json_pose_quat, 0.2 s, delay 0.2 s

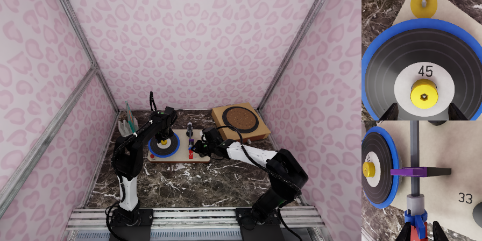R 320 -14 112, 34 58 -74, -1 -79 -62, 24. L 389 170 122, 19 13 -97, 53 -85 -1, 56. Camera -115 61 888, 65 0 -76, -1 -100 -1
{"right": {"position": [0.320, -0.014, 0.112], "rotation": [0.321, -0.931, 0.061, -0.163], "gripper": 0.024}, "left": {"position": [0.389, 0.170, 0.122], "rotation": [0.034, -0.955, -0.273, -0.111], "gripper": 0.056}}

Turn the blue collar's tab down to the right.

{"right": {"position": [0.324, -0.023, 0.102], "rotation": [0.424, -0.886, 0.086, -0.167]}, "left": {"position": [0.390, 0.171, 0.123], "rotation": [0.033, -0.954, -0.276, -0.116]}}
